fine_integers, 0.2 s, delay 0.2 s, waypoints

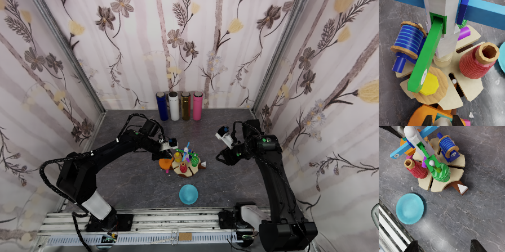R 210 -210 248, 28 53 -80, 65 -72 -24, 46. L 283 34 132, 1 -64 -77, -100 -1 -1, 18. Camera -141 -59 877, 64 -1 -77, -2 -100 0
21043,-21000,24779,-24905,-8552,-6376,4552,28270,3391,13152,18280,-18100,6721,1806

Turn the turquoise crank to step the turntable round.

21083,-21002,24839,-24925,-8444,-6385,4584,30536,4066,12849,18329,-18072,6552,0
